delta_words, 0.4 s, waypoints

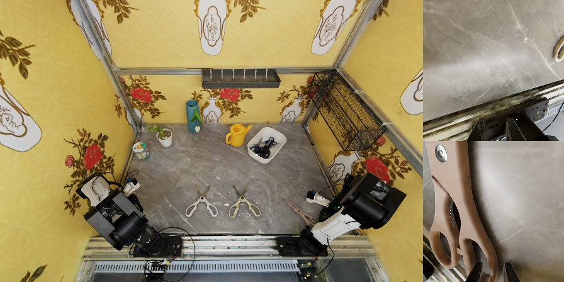R 506 871 236, -28 92 -26, 68 38 62, 19. L -328 783 254, 42 91 -1, 91 -42 -1, 19. Camera 888, -1 77 63, 100 1 0

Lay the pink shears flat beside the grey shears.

R up 1 close 19 L right 0 tipaway 0 close 1
